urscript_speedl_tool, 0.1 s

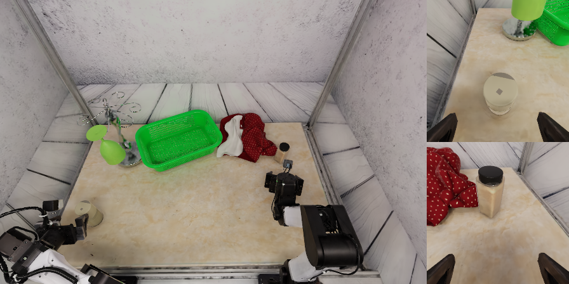R 285 820 493, 28 44 86, 96 -8 -27, 96. L -485 752 290, -5 55 84, 100 -1 7, 86. Camera 898, -1 77 64, 100 1 0

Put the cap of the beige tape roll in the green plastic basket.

speedl(in_tool([0.000, 0.000, 0.000, 0.00, 0.00, 0.00]), a=5) # right
rq_move(0) # right
speedl(in_tool([-0.044, -0.012, -0.008, -0.02, 0.00, 0.00]), a=5) # left
rq_move(27) # left
